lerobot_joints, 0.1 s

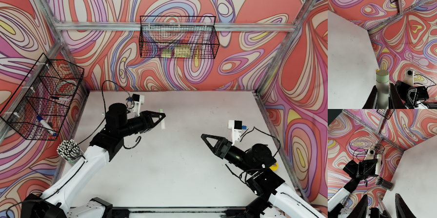R joints 31 41 25 19 -23 59, 222 -95 293, 59 81 5, 45 -27 -85, 39. L joints -23 68 52 1 37 -54, 306 69 305, 48 -86 -20, -31 -37 88, 17. Camera -119 56 880, 63 0 -78, 0 -100 0
{"right_j1.pos": 30.7, "right_j2.pos": 41.1, "right_j3.pos": 24.7, "right_j4.pos": 19.4, "right_j5.pos": -22.8, "right_j6.pos": 58.9, "right_grip.pos": 44, "left_j1.pos": -22.9, "left_j2.pos": 67.8, "left_j3.pos": 52.3, "left_j4.pos": 1.0, "left_j5.pos": 37.5, "left_j6.pos": -53.6, "left_grip.pos": 19}

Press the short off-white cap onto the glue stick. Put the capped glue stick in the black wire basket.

{"right_j1.pos": 30.6, "right_j2.pos": 41.9, "right_j3.pos": 24.4, "right_j4.pos": 13.4, "right_j5.pos": -28.6, "right_j6.pos": 57.4, "right_grip.pos": 45, "left_j1.pos": -21.3, "left_j2.pos": 63.5, "left_j3.pos": 64.7, "left_j4.pos": -24.2, "left_j5.pos": 14.9, "left_j6.pos": -57.1, "left_grip.pos": 0}
